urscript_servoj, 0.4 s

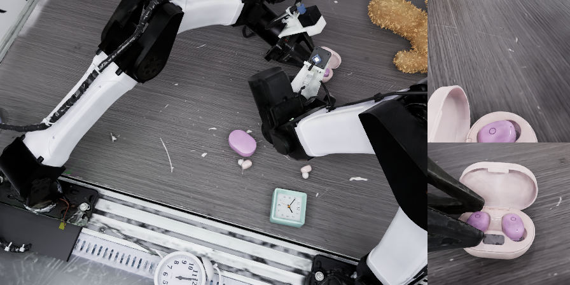R joints 46 105 41 15 50 41, 351 -130 45, 83 -24 -50, -27 -96 1, 77. L joints -31 159 130 -25 66 52, 432 -129 28, -27 -90 -34, -96 29 0, 27. Camera -96 -56 703, 38 11 -92, 28 -96 0
servoj([0.7992, 1.8383, 0.7224, 0.2683, 0.8726, 0.7135]) # right
rq_move(46) # right
servoj([-0.5391, 2.7744, 2.2649, -0.4288, 1.1523, 0.9144]) # left
rq_move(183) # left

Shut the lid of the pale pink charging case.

rq_move(44) # right
servoj([-0.4824, 2.6567, 2.1903, -0.5659, 1.1749, 0.9576]) # left
rq_move(185) # left
